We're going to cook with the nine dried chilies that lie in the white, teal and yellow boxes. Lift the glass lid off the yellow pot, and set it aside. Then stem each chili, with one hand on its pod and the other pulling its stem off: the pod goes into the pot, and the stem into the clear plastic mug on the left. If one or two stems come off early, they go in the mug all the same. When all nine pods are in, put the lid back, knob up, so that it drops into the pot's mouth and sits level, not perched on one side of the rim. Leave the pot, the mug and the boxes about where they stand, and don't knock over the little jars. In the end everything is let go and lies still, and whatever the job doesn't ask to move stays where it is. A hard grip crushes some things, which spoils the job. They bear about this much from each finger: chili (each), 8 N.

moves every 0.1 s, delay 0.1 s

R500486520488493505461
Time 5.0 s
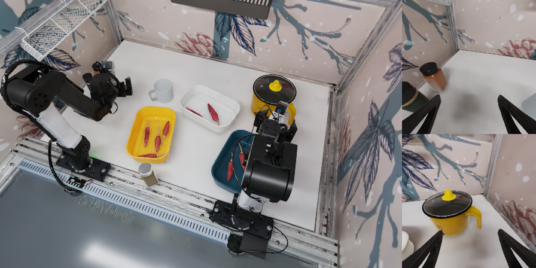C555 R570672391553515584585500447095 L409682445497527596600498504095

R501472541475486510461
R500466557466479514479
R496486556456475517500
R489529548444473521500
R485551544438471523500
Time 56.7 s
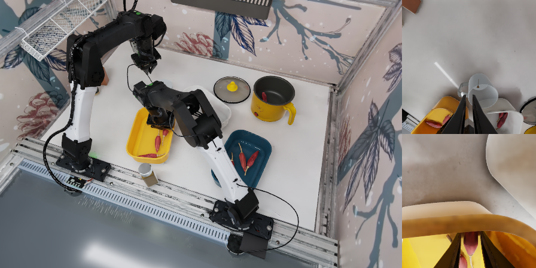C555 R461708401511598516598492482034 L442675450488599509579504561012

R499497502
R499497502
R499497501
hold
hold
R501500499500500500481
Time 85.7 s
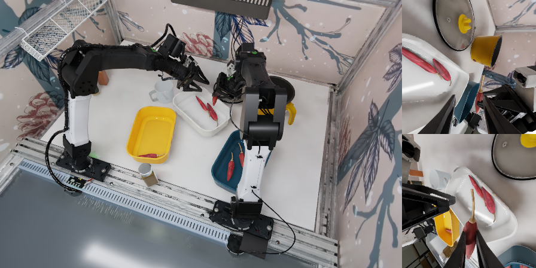C555 R510674416447582524582556491018 L499670425579561493561421507046

L511483500504503492500
L510484500504503492500
L509486500503502493500
L506488501503501495500
L504492500502501497500
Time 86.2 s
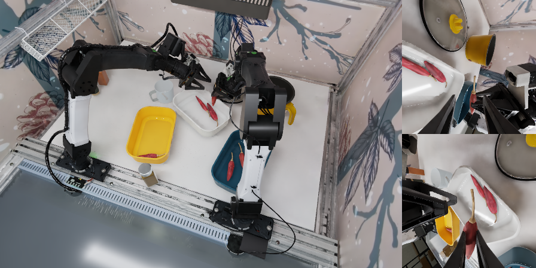C555 R509674416446581523582557492018 L501667426583556492556417504046

L501495500
L500497500
L500498500
hold
hold
L500498501
L500498501
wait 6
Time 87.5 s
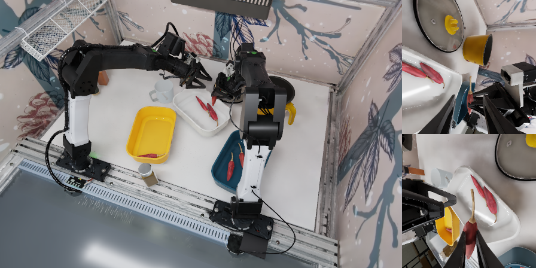C555 R509674416446581523582557492018 L502666426584554492555416503046

hold
hold
hold
hold
hold
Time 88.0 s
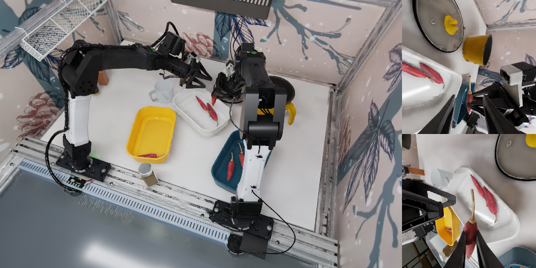C555 R509674416446581523582557492018 L502666426584554492555416503046

hold
L507504499
L515509497
L521513496
L526519496
L524521498
L521518501
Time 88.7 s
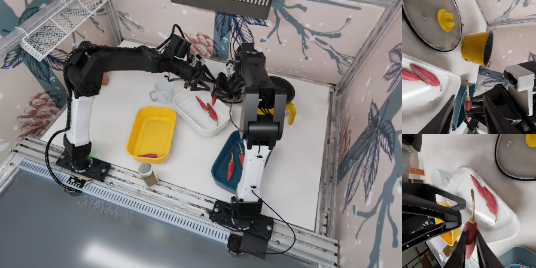C555 R509674416446581523582557492018 L507668424583555491555417501046

L516512503499497499500
L513508504499497499500
L509506504
L507505504
L505506503
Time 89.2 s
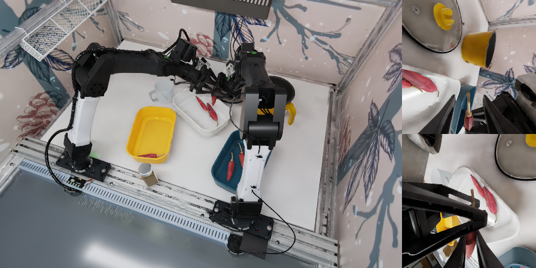C555 R509674416446581523582557492018 L512671423583555492555417501046

L505507502
L504507502
L504507502
L503507502499499500460
L502504501500499499460
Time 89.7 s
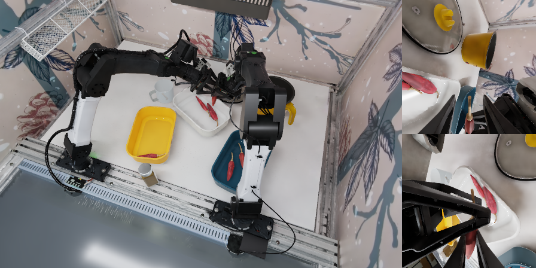C555 R509674416446581523582557492018 L512672424583555492555417503036

L502500501500500499480
hold
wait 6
R499499498 L500500504
R499499496 L500500509
R501498496 L496498514500500501500
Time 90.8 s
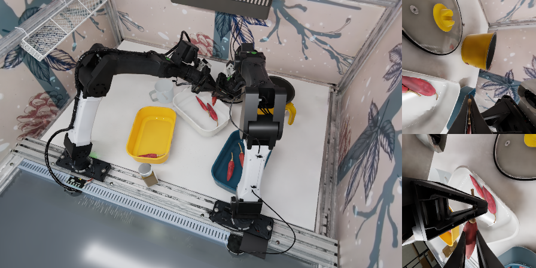C555 R510675416447582523582556492018 L514673424584554492554416503004

R501498494501499500500 L490496518500499502500
R516495497500499496500 L474496522500494509500
R532493501500499492500 L460497526500489516500
R556490507499500485500 L441502528498481528500
R581490515499502479500 L420510530497473540500
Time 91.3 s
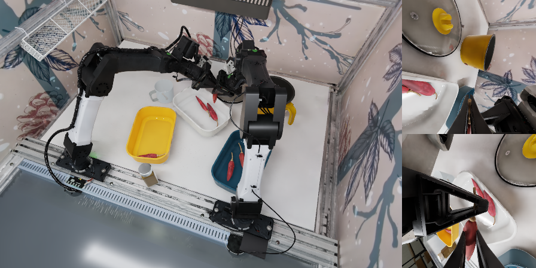C555 R510671419446581525583556497018 L513670427583556492556417504004

R604493518498506473500 L401520529494467550500
R626499518497510467500 L384530526490464558500
R613504512496506469500 L388524516490465557500
R583507507494499472500 L400516505491468554500
R562515505495496474500 L405522499489471552500
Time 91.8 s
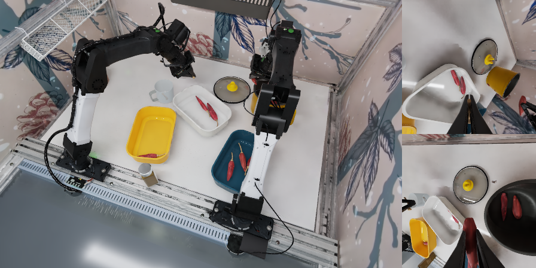C555 R549664431474590535595531490018 L488671442545588515582452533004

R561521504497498475500 L402530498487471551500
R554532499494499479500 L410535495488477543500
R550538503494500482500 L416531496491482535500
R534550505495499487500 L435532495494489524500
R521558504496498491500 L454536493496494516500
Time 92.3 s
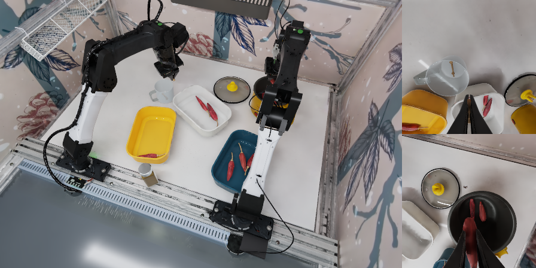C555 R567671434496595532599507491018 L465681446499599513582493558004

R512558503498498494500 L471538492497497511500
R511539508505499493500 L484532495500498506500
R512517515510499493500 L490523500502499504500
R512506517510499493500 L491521500502499504500
R511494516510499494500 L490513499501499504500
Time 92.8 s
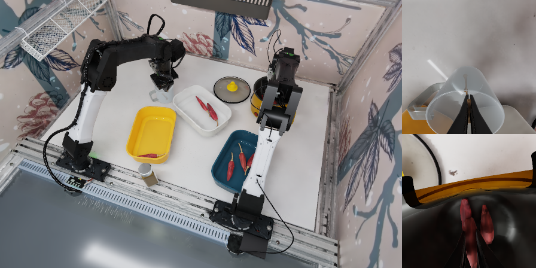C555 R569697432498597522600504492018 L459696445491599509580501560004

R510495512508500495500 L489508496499499505500
R508496506505500496500 L487505494498499506500
R506495502503500496500 L485504492497499507500
R506494501502500497500 L485505492497499507500
R505494499501500497500 L485505492497499507500
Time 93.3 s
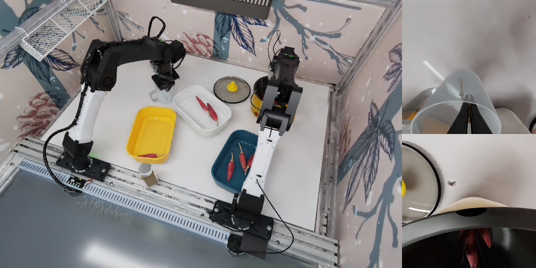C555 R570697436500596529600502492018 L460698446493599512580498560004

R504493499 L486505492497499507500
R504493499 L488504493497499505500
R503494499 L491503494498499504500
R502495499 L494501496
R501497499 L498499498
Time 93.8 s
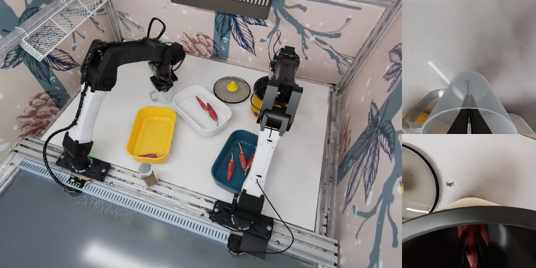C555 R571696436502596529600500492018 L457699445488599511580503560004

hold
L501498500
L501498501
L501498501
L501498501
L501498501
L501498501
L501498501
L501498501
L501498501
L501498501
L501498501
L501498501
hold
R499500500500500500512 L501499501500500499509
R499500500500500500512 L501499501500500499509
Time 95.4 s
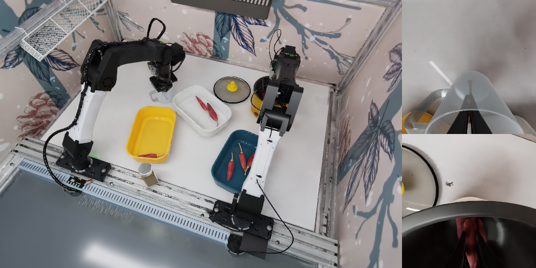C555 R572695436503596529600500492020 L456699444487599510579505561005

R499500500500500500508 L501498501500500499506
L501498501
L501499500
L502499500
R499484501 L502489500
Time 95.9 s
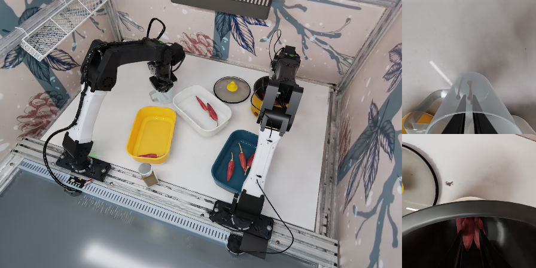C555 R572695436502596529600500492029 L456699445487599510579505561012

R500469501 L502479500
R500448502 L501466500
R501437502 L499458498
R489448492498496501500 L497452495
R477471481493491503500 L495449493
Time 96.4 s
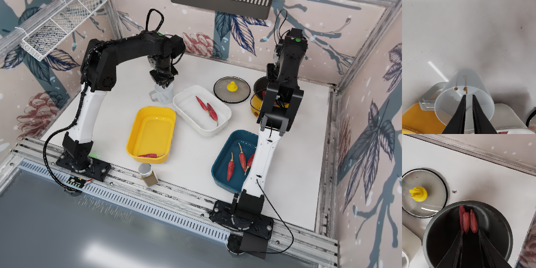C555 R573673439505593537600497492029 L458690447489599512579501561012

R454504465486482505500 L493464492498500502500
R435512459487475505500 L492483490496500503500
R421506457492469504500 L491499489495500504500
R420492467501466502500 L493501492496500503500
R424491474505465502500 L496501495
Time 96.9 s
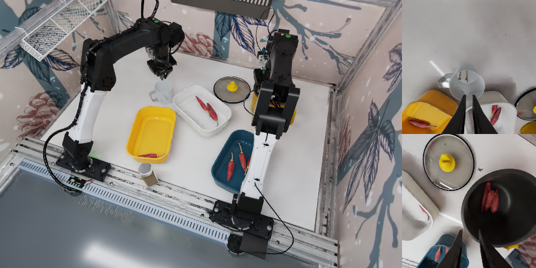C555 R553673422494598520599503516029 L458679446489599511579502561012

R426500474504465502500 L498501497
R427509471501465501500 L499501498
R426512470500465501500
R425511469500465501500
R425509468500466502500
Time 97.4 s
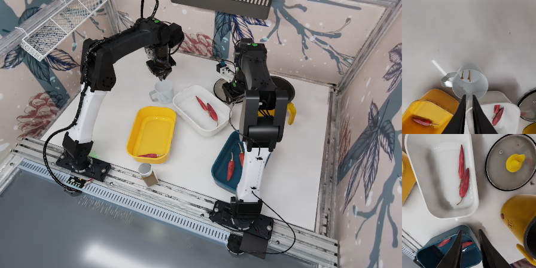C555 R521674407484598515581504558029 L457679445488599510579504561012

R426509466499467502500
R426510465498467502500
R426511464497467501500
R426511463497467501500
R426512461496468501500
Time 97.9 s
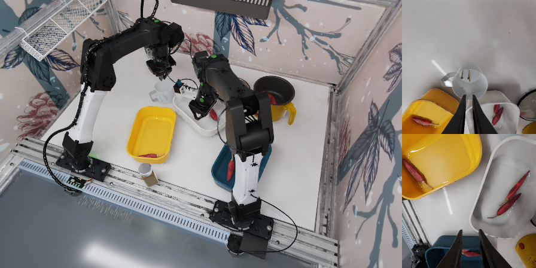C555 R489677391480598504547506588029 L457679445488599510579504561012

R427515461495468501500
R427518461493468500500
R426520463493468499500
R433523466493472499500
R442527468493475499500
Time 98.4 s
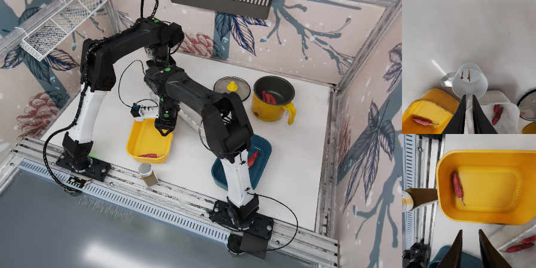C555 R458680375480598493504508600029 L457679445488599510579504561012

R464538478494483499500
R478547486494489499500
R490547495496495499500
R495547498496497499500
R495535499497498499500
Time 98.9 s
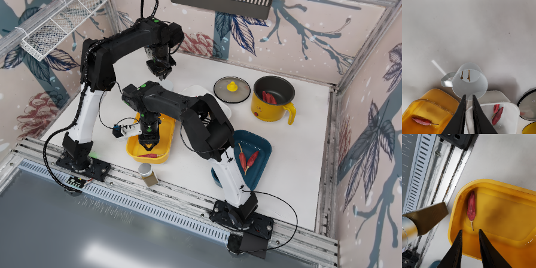C555 R446692367483598486486511598029 L457679445488599510579504561012

R495523500
R495515500
R498514499497499499500
R499514497496499499500
R499514497496499499500
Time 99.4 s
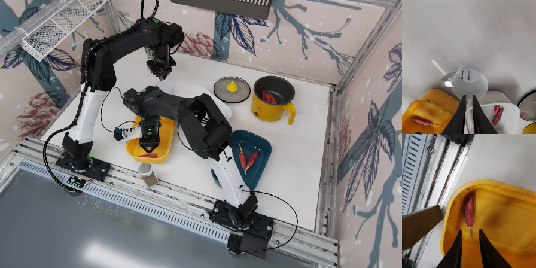C555 R445696367483598487485510598029 L457679445488599510579504561012

R500512497496500499500
R500508497
R500503498
hold
hold
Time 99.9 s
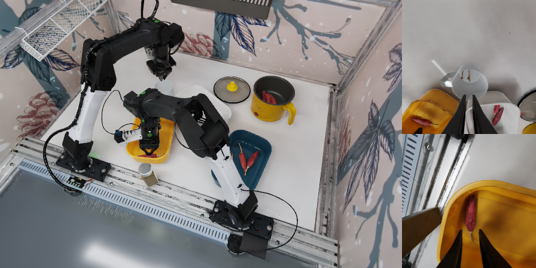C555 R445699367484597484484514598029 L457679445488599510579504561012

hold
hold
hold
hold
hold
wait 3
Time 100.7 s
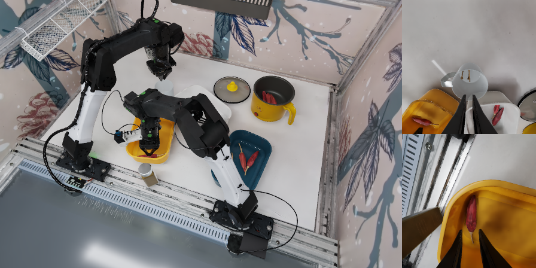C555 R445699366484597483484514598029 L457679445488599510579504561012

hold
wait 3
R500479500
R500459500500501500500
R499454500498506500500
R498458500496511500500
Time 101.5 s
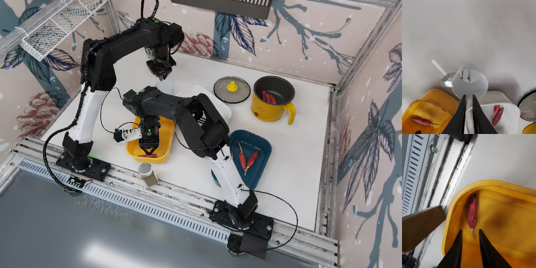C555 R445695367484597483485515598029 L457679445488599510579504561012

R502487495494513499500
R503511494493513499500
R502525496495509499500
R500529500498506500500
R496518505500504502500
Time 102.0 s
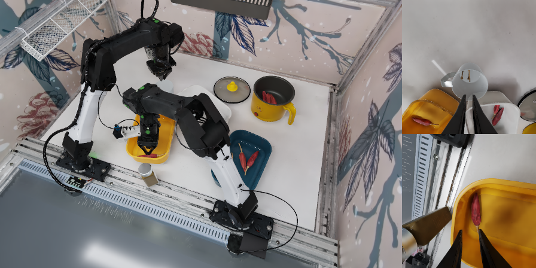C555 R446695365484596479496521598029 L457679445488599510579504561012

R495510505501503502500
R496503505501502502500
R497501504
R499501502
hold
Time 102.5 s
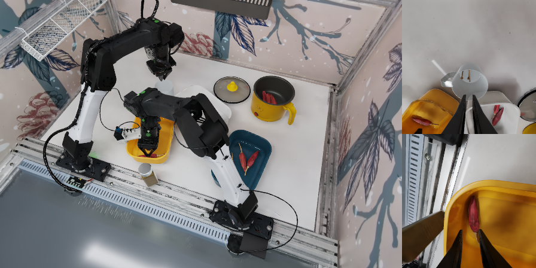C555 R445699365483596480497520598029 L457679445488599510579504561012

hold
hold
R500500501
R500501502
hold
hold
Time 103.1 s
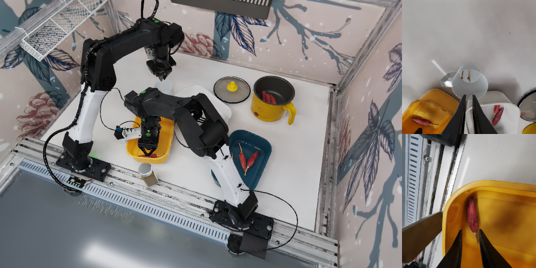C555 R445699366482596480499520598029 L457679445488599510579504561012

R499498501
R499498501
R499498501
R499498501
R499498501
R499497501
R499498501
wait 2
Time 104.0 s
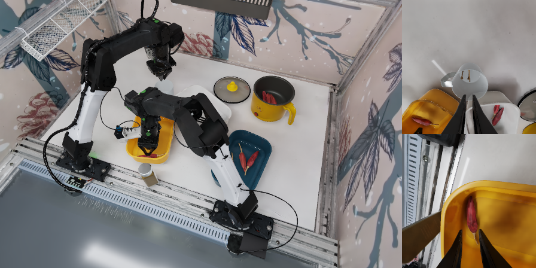C555 R445699366482596480499520598029 L457679445488599510579504561012

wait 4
R500503500
R500506499
R500508499
R500511499
R501513498
R502515497
R502515497
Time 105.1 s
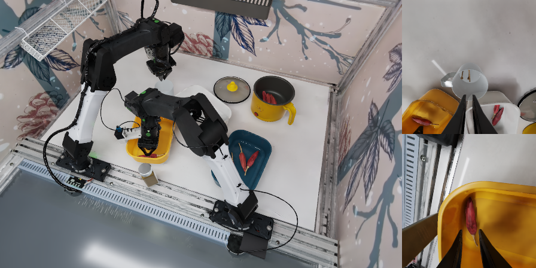C555 R444701367482596480499520598029 L457679445488599510579504561012

R501515498
R500514498
R501514498
R501514498
R501514498
